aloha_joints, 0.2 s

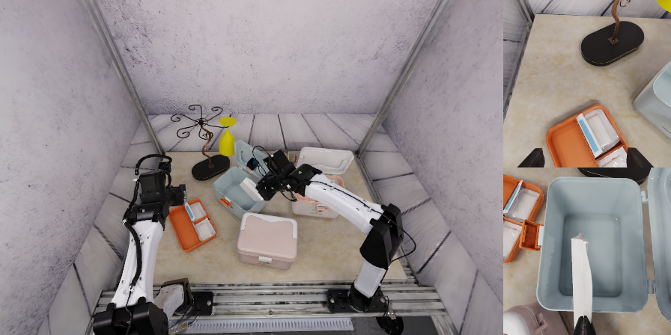R joints 43 105 97 -45 -5 -7, 350 36 226, 39 49 -78, 78 -62 0, 1. L joints 10 62 56 -35 5 3, 329 349 245, 75 5 -65, 7 -100 0, 60. Camera -121 75 900, 65 -2 -76, -2 -100 1
[0.170, 1.086, 0.985, -0.617, 0.081, 0.058, 0.65, 0.745, 1.832, 1.692, -0.778, -0.092, -0.119, 0.01]

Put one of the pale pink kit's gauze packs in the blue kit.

[0.170, 1.086, 0.985, -0.617, 0.081, 0.058, 0.66, 0.744, 1.808, 1.700, -0.731, -0.066, -0.111, 0.00]
